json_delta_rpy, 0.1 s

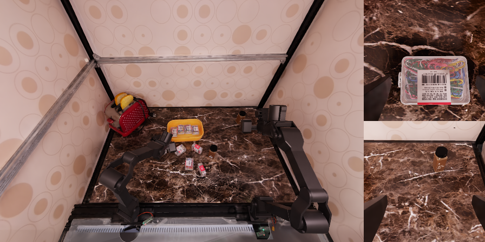R 350 -312 285, 76 -2 -65, -1 -100 1, 86. L 348 191 34, 51 13 -85, 24 -97 -1, 83. Camera -124 55 876, 64 0 -77, -1 -100 -1

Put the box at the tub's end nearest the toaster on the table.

{"left": {"position": {"x": 0.3, "y": 0.3, "z": 6.1}}}
